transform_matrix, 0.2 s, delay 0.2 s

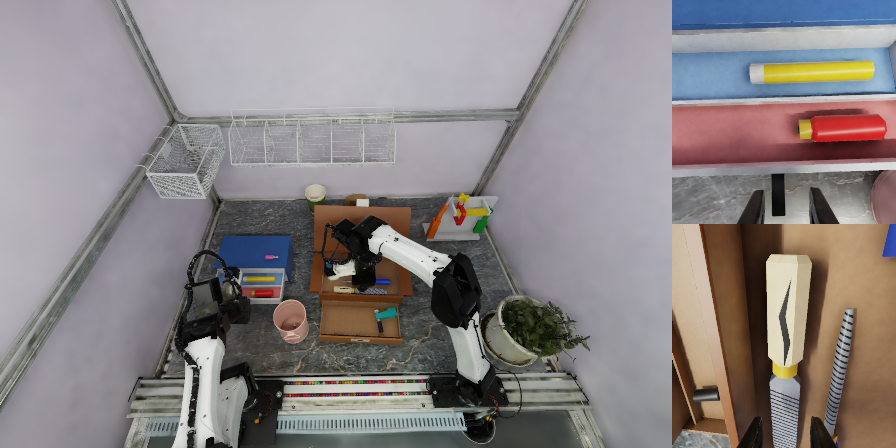R 278 -27 102, -11 1 -99, 99 -5 -11, 28. L 218 333 116, 60 -3 -80, -4 -100 1, 26. Camera -115 52 888, 63 0 -77, -1 -100 -1
right matrix: 0.052 0.992 -0.112 0.278 0.999 -0.051 0.010 -0.027 0.004 -0.112 -0.994 0.102; gripper: 0.028
left matrix: 0.800 -0.040 0.599 0.218 -0.028 -0.999 -0.029 0.333 0.599 0.006 -0.801 0.116; gripper: 0.026

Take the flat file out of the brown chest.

right matrix: 0.051 0.992 -0.111 0.278 0.999 -0.050 0.010 -0.027 0.004 -0.111 -0.994 0.102; gripper: 0.027
left matrix: 0.813 -0.014 0.583 0.216 -0.014 -1.000 -0.004 0.338 0.583 -0.005 -0.813 0.123
